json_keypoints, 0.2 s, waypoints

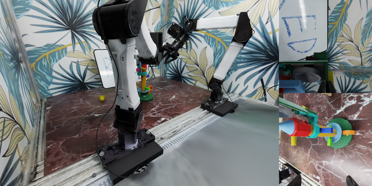R 275 -124 256, 30 57 -77, 15 -82 -55, 58. L 318 20 299, 98 -21 1, -1 0 100, 4. Camera -301 462 349, 77 -53 -36, -57 -82 0
{"right": {"points": [239.3, -192.1, 347.4, 269.4, -91.5, 277.2, 281.2, -155.9, 233.9]}, "left": {"points": [201.1, 45.2, 298.2, 318.4, 20.1, 311.0, 318.6, 20.2, 287.1]}}

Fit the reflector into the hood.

{"right": {"points": [239.5, -192.0, 347.5, 269.5, -91.8, 277.1, 281.2, -155.3, 234.3]}, "left": {"points": [201.4, 45.3, 298.2, 318.6, 20.1, 317.4, 318.9, 20.1, 280.7]}}
